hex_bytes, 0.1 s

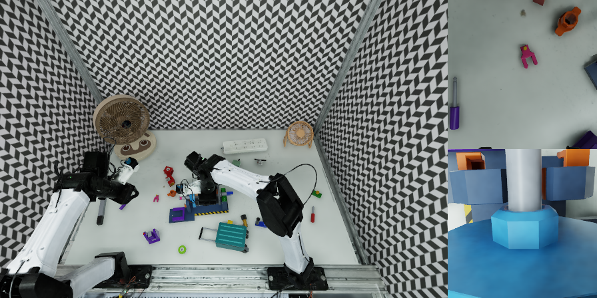R -84 776 393, -18 98 9, -9 -10 99, 72. L -348 685 363, 17 91 39, 91 1 -42, 40. Camera 871, -1 77 64, 100 1 0

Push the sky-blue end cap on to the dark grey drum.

7F9803817800800800612800800800800800800925
